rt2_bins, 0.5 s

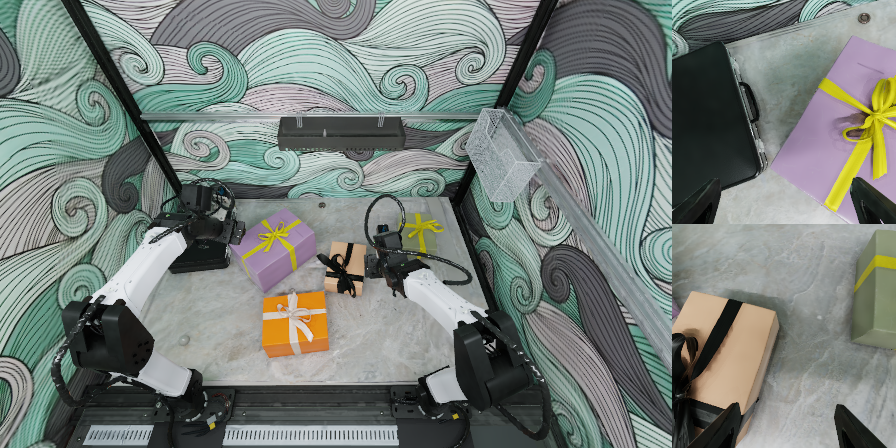R 358 -199 127, 65 7 -76, 10 -99 -1, 69. L 420 261 219, 62 -7 -78, -23 -97 -10, 93. Camera -129 -65 882, 65 0 -76, -1 -100 0

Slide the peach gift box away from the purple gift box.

0 119 162 137 124 162 140 68 140 95 127 134 152 99 0
